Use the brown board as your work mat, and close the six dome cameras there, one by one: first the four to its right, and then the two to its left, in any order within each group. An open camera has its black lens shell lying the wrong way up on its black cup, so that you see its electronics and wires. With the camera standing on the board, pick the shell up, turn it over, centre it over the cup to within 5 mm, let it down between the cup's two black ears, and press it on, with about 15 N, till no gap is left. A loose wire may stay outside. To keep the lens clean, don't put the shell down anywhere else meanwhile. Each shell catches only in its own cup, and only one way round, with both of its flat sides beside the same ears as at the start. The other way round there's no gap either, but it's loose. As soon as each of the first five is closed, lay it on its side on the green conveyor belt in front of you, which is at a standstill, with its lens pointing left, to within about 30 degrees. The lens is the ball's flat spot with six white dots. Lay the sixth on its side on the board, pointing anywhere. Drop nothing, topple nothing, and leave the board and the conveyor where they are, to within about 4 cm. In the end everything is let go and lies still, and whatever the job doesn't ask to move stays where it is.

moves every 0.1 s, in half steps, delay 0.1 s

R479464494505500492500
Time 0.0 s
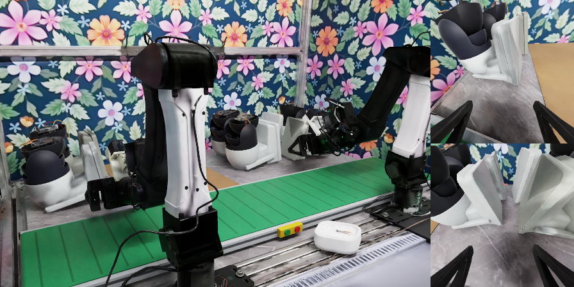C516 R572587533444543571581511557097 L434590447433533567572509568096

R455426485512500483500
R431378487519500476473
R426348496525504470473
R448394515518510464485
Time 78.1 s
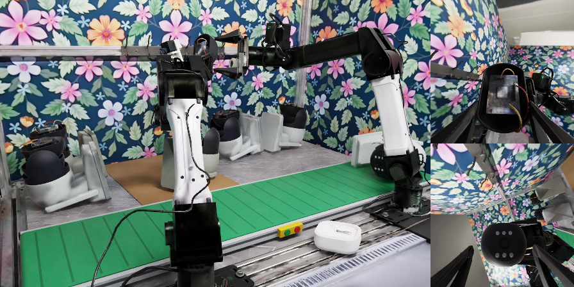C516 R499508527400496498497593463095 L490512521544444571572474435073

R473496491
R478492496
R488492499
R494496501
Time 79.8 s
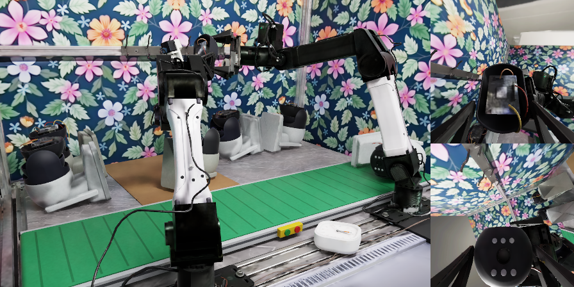C516 R494508525400495499496591460092 L490512521544445571572474435088

L467488468493500505506
R500496498 L462484462489498511500
R500504498515498492490 L468474460486498519500
R500512496528498481490 L480474464483498524500
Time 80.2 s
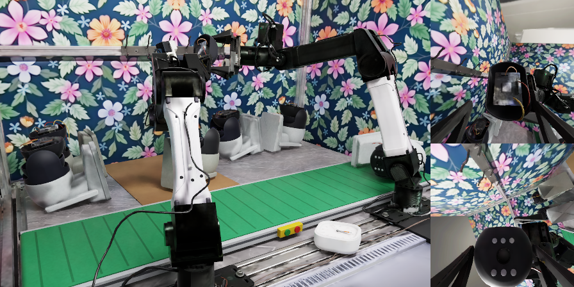C516 R494508525400495499496592460092 L486513519545449573572473436096

R501526494546496469490 L489488471477498528500
R501544492557494460490 L490506479473498529500
R501568492564490450490 L486524482466498533500
R501588490564490446490 L480534482464496534500
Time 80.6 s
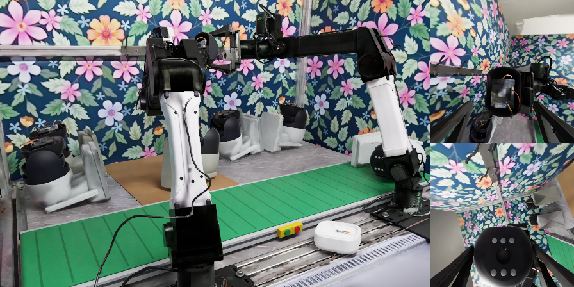C516 R494506524400506499506598481092 L484509514551461577576477438096

R501604490564490442490 L476546475462496536500
R503612488566490443490 L477554469462498540500
R505612488566488443490 L474580459459500544500
R507608489568486443490 L471604449457504548500
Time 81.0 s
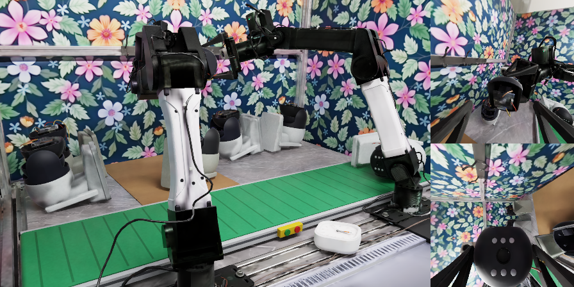C516 R493516523405530501530595513092 L480513512554483582580482443096

R509602493568484445490 L467630434457508550500
R509598495568484445490 L468648424457512550500
R510594497568484445490 L473648417459516546500
R510590497568484445490 L479642411461520542500
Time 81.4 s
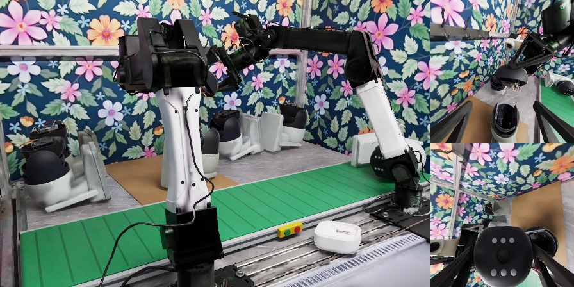C516 R492531520416553510551572547092 L472534504555518581583489446096

R510584499566486447490 L487610418470520535500
R510576503564486450490 L491580429477520530500
R509568507557488454490 L499550452486516519500
R509562509551490459490 L501532468491510509500
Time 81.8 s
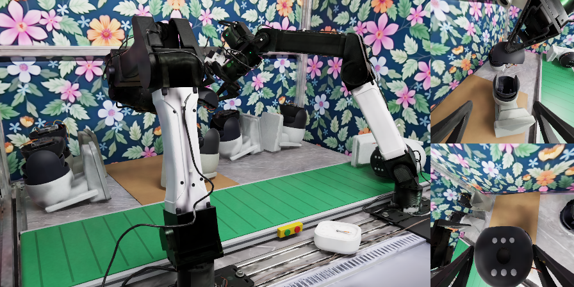C516 R491540518427565521559544568092 L470546495557535575581495441096

R509566507534494465490 L500524480494506503500
R508570505517496472490 L497518488494502499500
R510562503506498479490 L497514490
R512554503502500484490 L495512491
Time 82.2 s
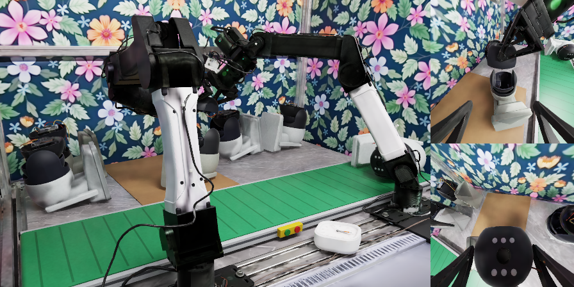C516 R491545519435570530561524576092 L471548493558539572579497438096

R512542499499500488490 L495510493
R510532497497500490490 L496508496
R508524497497500492490 L500506498
R506524497497498494490 L502502498
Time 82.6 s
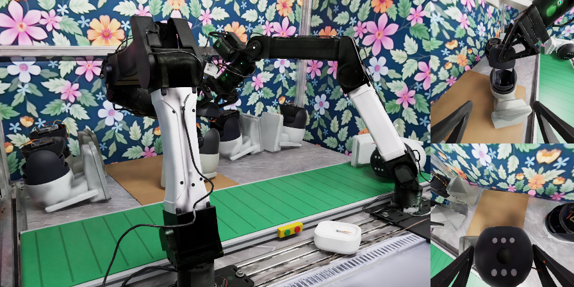C516 R492549519437572531562521576092 L470549492558540572579495439096

R506522497499498494490
R504520496
R502512498
hold
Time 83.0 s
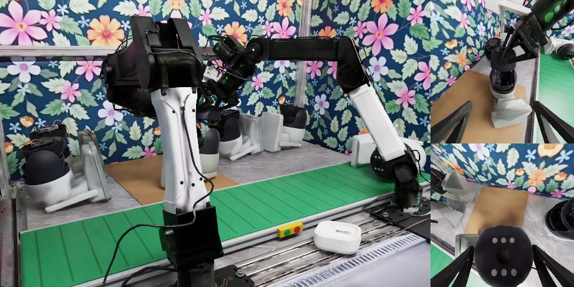C516 R492551519439573530562520576092 L470550492558540571579495439096

hold
R499518494500502500490
R495534487500504502490
R495526489
R492490495503504508490
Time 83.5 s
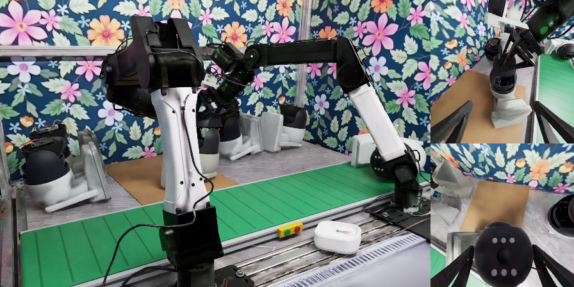C516 R493558518442576530562518576092 L470550492558540571579495439096

R494474497503504508490
R496474496501502508490
R496474496501502508490
R496474496501502508490
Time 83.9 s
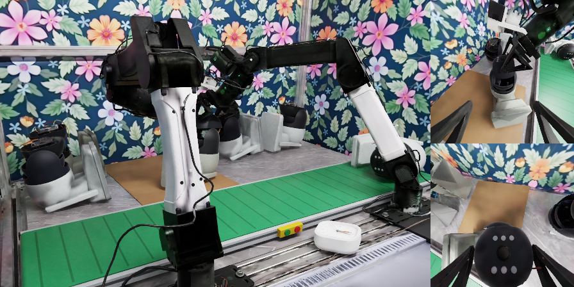C516 R492559518442575531563517576092 L470549492558540571579495439096

R496476496499502508490
R498476496501502508490
R498488496501500506490
R496502496
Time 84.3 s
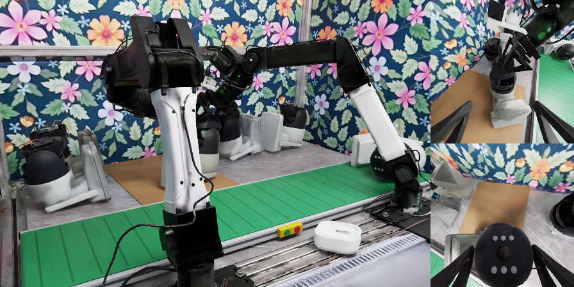C516 R492558517441575531563519575092 L470550492558539571579495439096

R496502500
R496502502
R496502502
R498504502
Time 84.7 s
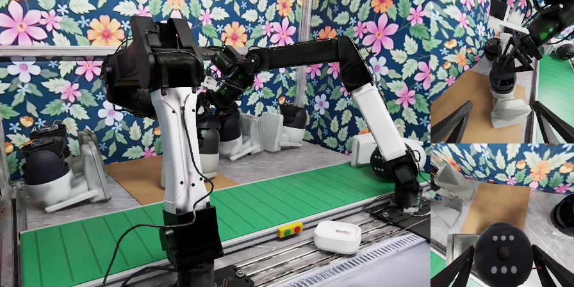C516 R492558517440573532563519575092 L470550492558539571579495439096

R498504502
R500504502
hold
hold
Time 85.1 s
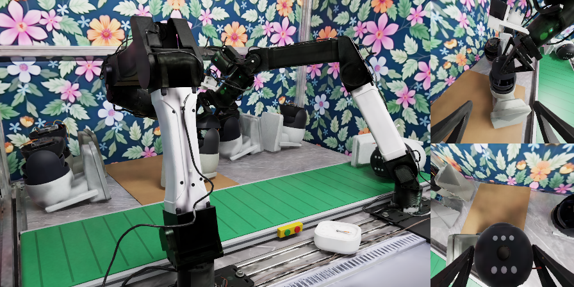C516 R492558516440573532563519575092 L470550492558539571579495439096

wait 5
R504484504
R505466507
R507450509
R507440511
R507466507
R510498503497500494490
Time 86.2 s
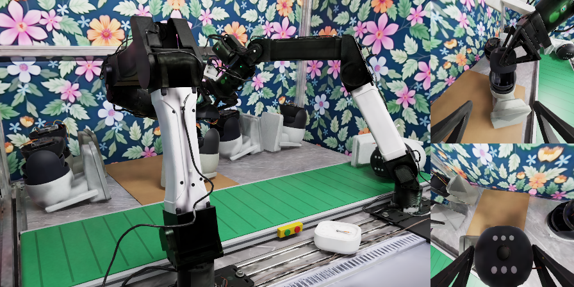C516 R491548517437570533562521576092 L470550492558539571579495439096

R510524503495500489490
R510524503497500490490
R508522505497500492490
R506520505497500492490
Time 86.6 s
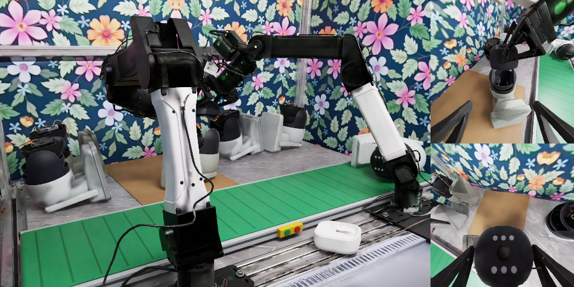C516 R491547516437571533562520576092 L470550492558539571579495439096

R503518506499500494490
R501514506
R500504504
R500496502
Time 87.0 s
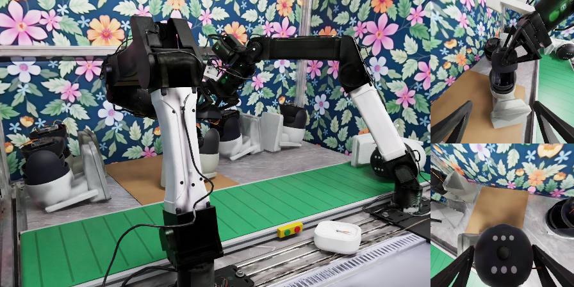C516 R492551517440573532563519575092 L470550492558539571579495439096

R498494502
R498494502
R498494500
R498496500
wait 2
R498496500502500504490
R498494502505502511490
R498494502506502515490
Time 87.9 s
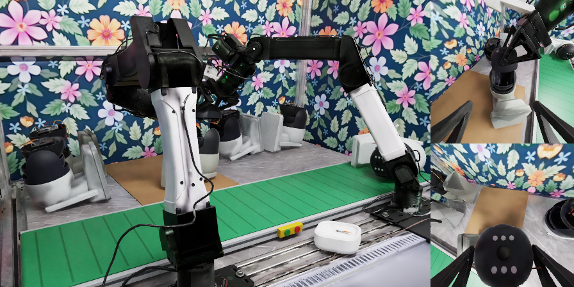C516 R492551517439573532563519576092 L470550492558539571579495439096

R500488500510504519490
R498462500511504525490
R496440502515504530490
R494432503513504528490
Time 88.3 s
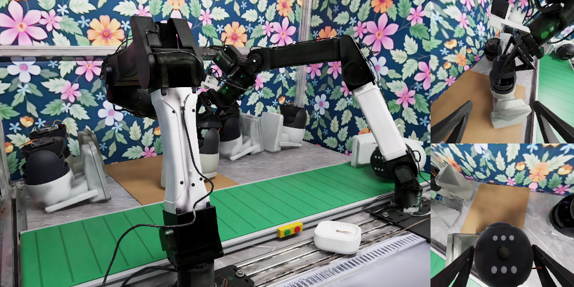C516 R492557517438572532562519576092 L470550492558539571579495439096

R496442502510504521490
R500454502508504515490
R504464500505504511490
R506468499505504509490
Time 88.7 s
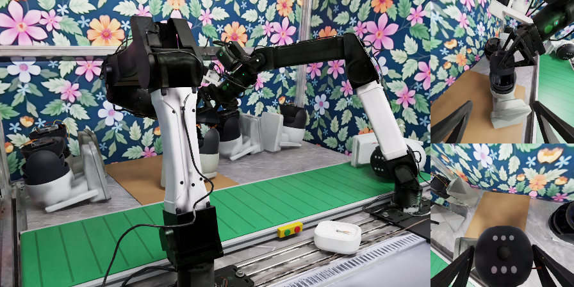C516 R491553518434566535561521576092 L470550492558539571579495439096

R506468499503504508490
R504476500503504506490
R502488502
hold
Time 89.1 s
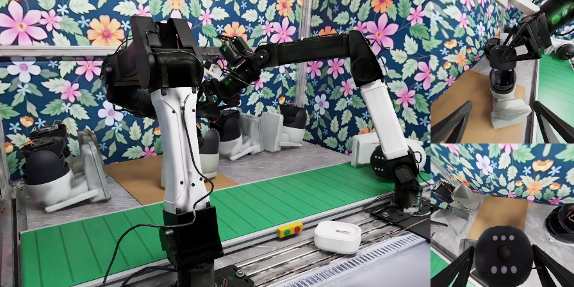C516 R492548518432563538562522576092 L470550492558539571579495439096

R500512498
R498512498
R498510498
R498506498
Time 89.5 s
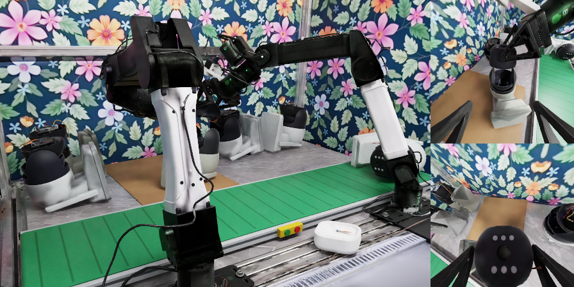C516 R492548518432562538562522575092 L470550492558539571579495439096

R498506498
R498506498
R498506498
R498506498
R498506498
R496518496
R495532493
R495542493498498500490
R495542493
R494522499
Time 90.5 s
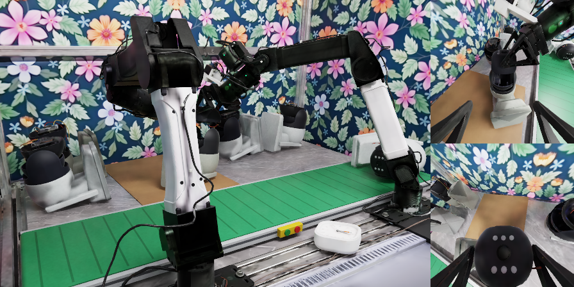C516 R493554517433564537562521575092 L470550492558539571579495439096

R492504501
R490492501501498506490
R492494499
R494496499
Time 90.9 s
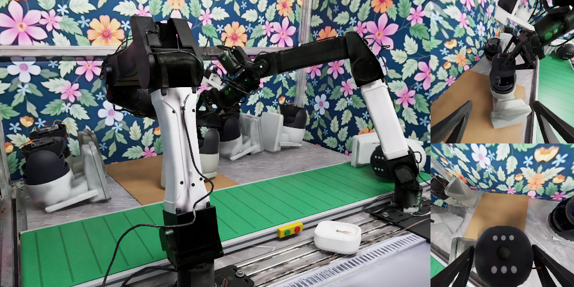C516 R492556517433564537562522575092 L470550492558539571579495439096

R494498499
R496498498
hold
R496514496
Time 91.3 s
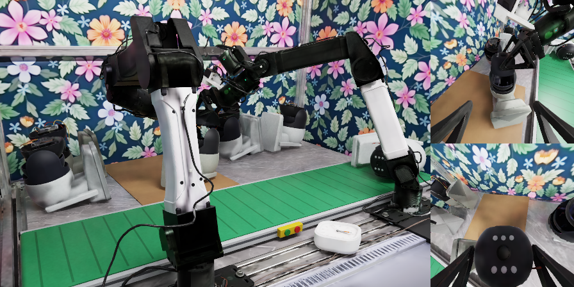C516 R492555517432563538562522575092 L470550492558539571579495439096

R496526496
R498524496
R498514496
R496504500
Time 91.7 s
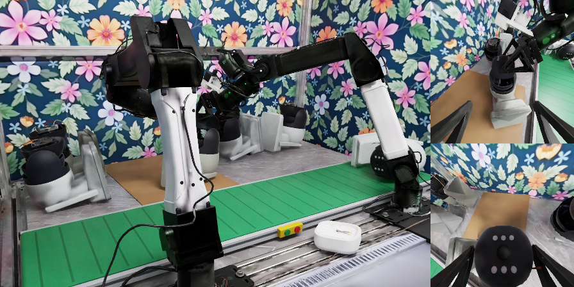C516 R492558517432563537562522575092 L470550492558539571579495439096

hold
hold
R498504498
R498504498
R498504498
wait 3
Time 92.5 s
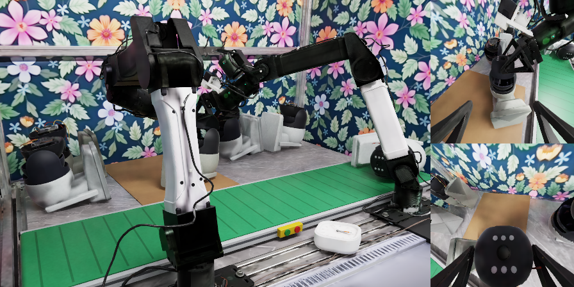C516 R491558517432563537562522576092 L470550492558539571579495439096

hold
R502504502
R502504502
R500516500
R498528498
R496536496
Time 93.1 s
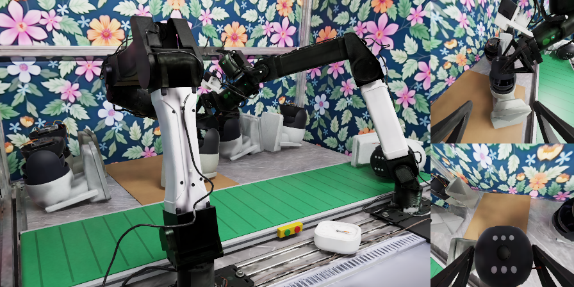C516 R491558516431562537561522576092 L470550492558539571579495439096

R494536495
R494522497
R496510500
R496500502
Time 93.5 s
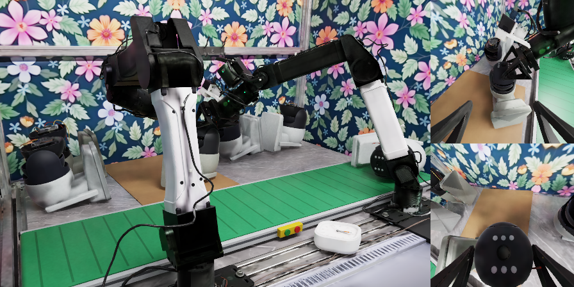C516 R491564515432563536561523576092 L470550492558539571579495439096

hold
hold
hold
R513552487494498485490
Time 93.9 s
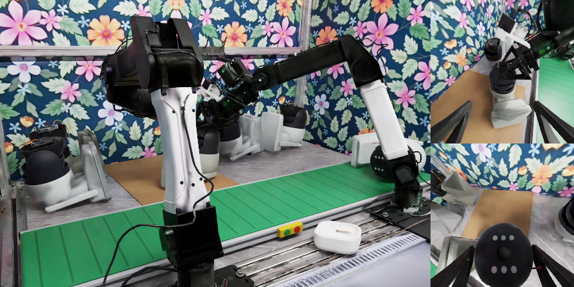C516 R491563515431563536561523576092 L470550492558539571579495439096

R527600475485496470490
R549644457477494453490
R571682439468490438490
R595714424460490425490
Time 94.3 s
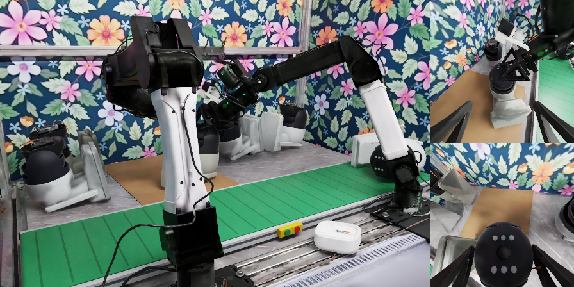C516 R491565515432564536561522576092 L470550492558539571579495439096

R616742408453488413490
R634758398448486404490
R651778385443486395490
R666794375438484387490
R681808364432484380490
R692814359431484376490
R703814353427484372490
R657760382443486397490
R612708413456488421490
R575650442470492444490
R540600468481494466490
R515526488495498489490
R491452507507502511490
R491450507507502511490
R489450507507502511490
R494468501505500507490
R498484496502500502490
R498484498
R498482498
R498482498
R498482498
R498482498
R498482498
R498482498
R498484498
R498484498
R498484498
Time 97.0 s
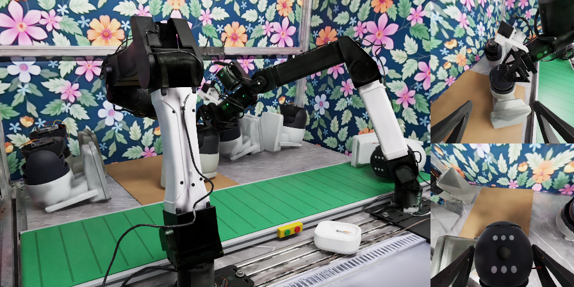C516 R491566515432564537562522576092 L470550492558539571579495439096

R498484498
R498486498
R498486500
R498486500
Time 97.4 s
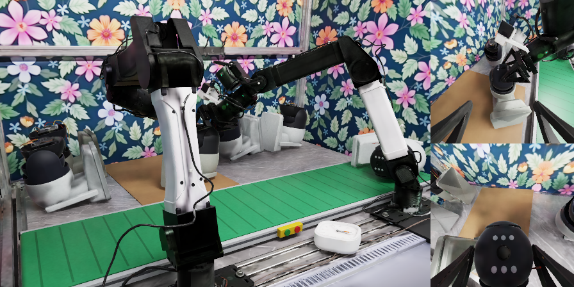C516 R490566515433564537562521576092 L470550492558539571579495439096

R500486500
R500488502
R500488502
R500488502
R500488502
R500488502
R500488502
R500488502
R498490502
R500490502
R500490502
R500490502
R498490502
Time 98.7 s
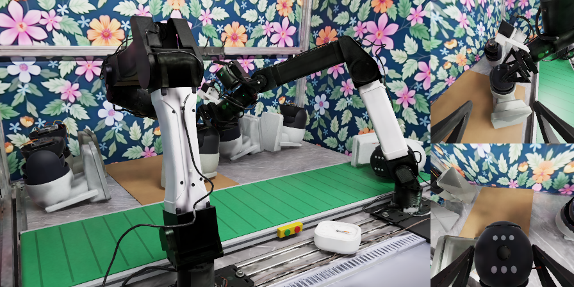C516 R491566514433564537562521576092 L470550492558539571579495439096

R498492504
R498492504
R498492504
R498492502
R498492502
R498494504
R498494504
R498496502
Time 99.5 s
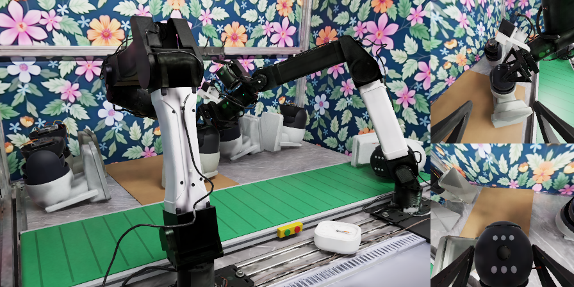C516 R491565514432564536561522576092 L470550492558539571579495439096

R496496502
R496496502
R498496504
R498498502
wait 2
R510538497495498491490 L492486477496488502500
R525576493490496481490 L483472452491474505500
R543620476481494466490 L472452425487452507500
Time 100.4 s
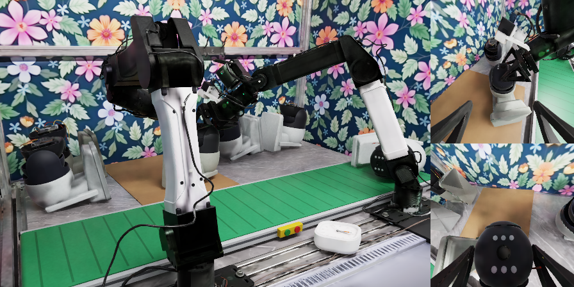C516 R491565514432564537561522576092 L470549490557540572580494440096

R561664456473492451490 L459436413485438508500
R574688446468490442490 L453442413481428508500
R587708435463490432490 L449456416477422504500
R560656450473492449490 L445478414474418499500
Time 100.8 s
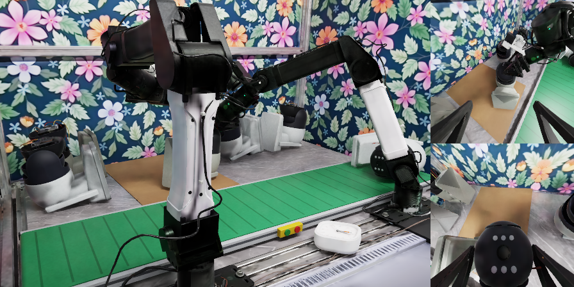C516 R492566516433564536562522575092 L467536476534544583593499463096

R538612468483494466490 L441488411472416497500
R520560486492496483490 L439492411474420497500
R502510502502498498490 L441494413476424497500
R502512500502498498514 L446502426478436498500
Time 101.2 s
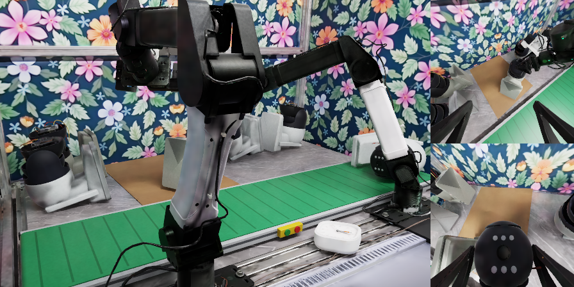C516 R492566516433564536562523575092 L463528462503550586600499497096

R502514500 L452506441482446498500
R512486497 L462510464486462499500
R529480495497500490500 L470506481490474499500
R548490481501498490500 L477504492494484501500
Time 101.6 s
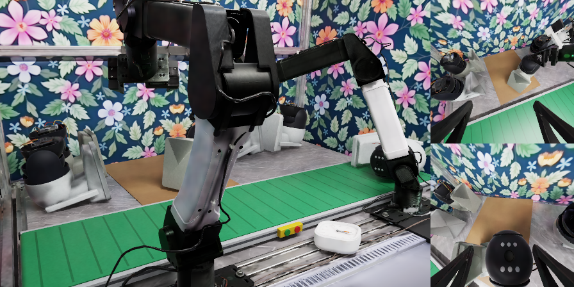C516 R489555517426555539559525576096 L459528453486556581598498519096

R562506466507498493500 L480498496496488502500
R571556437514498499500 L482496498498490502500
R567594419520498504500 L484494500500492502500
R547634394523500507500 L486492503500494502500
